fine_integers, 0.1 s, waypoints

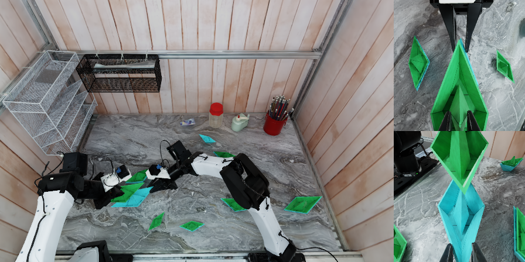R 254 155 88, -41 83 -38, 89 45 1, 21. L 200 248 174, 32 -47 -83, -87 -50 -5, 12. Camera -141 -28 901, 65 0 -76, -1 -100 -1
25412,15469,8850,-10599,-17400,-7214,2064,20028,24774,17374,23962,-14165,7788,1230

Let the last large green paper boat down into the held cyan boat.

24626,15628,7880,-10024,-17163,-7031,1886,19737,24070,17019,23802,-13749,7563,983
